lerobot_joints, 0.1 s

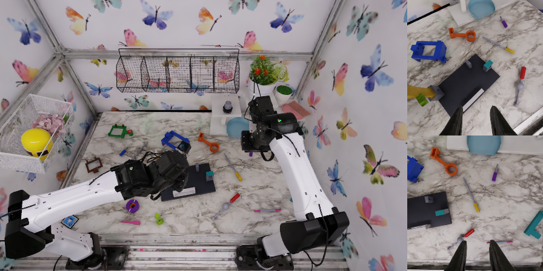R joints 12 85 100 -81 5 11, 310 -251 297, 42 1 -91, 1 -100 -1, 26. L joints -64 85 80 -47 -23 -24, 227 -6 255, 61 -33 -72, -52 -85 -4, 35. Camera -125 -75 881, 63 -1 -77, 0 -100 1
{"right_j1.pos": 12.5, "right_j2.pos": 84.8, "right_j3.pos": 99.5, "right_j4.pos": -80.5, "right_j5.pos": 5.0, "right_j6.pos": 10.9, "right_grip.pos": 27, "left_j1.pos": -63.6, "left_j2.pos": 84.6, "left_j3.pos": 79.6, "left_j4.pos": -47.0, "left_j5.pos": -23.3, "left_j6.pos": -23.8, "left_grip.pos": 37}

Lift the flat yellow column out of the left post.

{"right_j1.pos": 12.5, "right_j2.pos": 84.8, "right_j3.pos": 99.5, "right_j4.pos": -80.5, "right_j5.pos": 5.0, "right_j6.pos": 10.9, "right_grip.pos": 26, "left_j1.pos": -69.1, "left_j2.pos": 85.4, "left_j3.pos": 65.5, "left_j4.pos": -22.2, "left_j5.pos": -43.6, "left_j6.pos": -30.8, "left_grip.pos": 37}
